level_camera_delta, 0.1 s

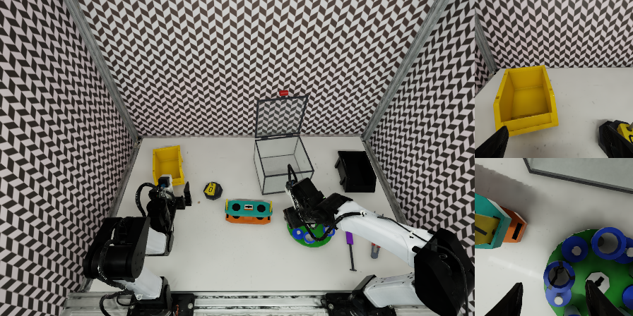R 193 789 382, -16 91 38, 93 1 36, 59. L -242 757 490, 1 16 99, 100 -1 -1, 94. Camera 886, -1 77 63, 100 1 0

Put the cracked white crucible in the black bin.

R506508499500502498501 L500500500
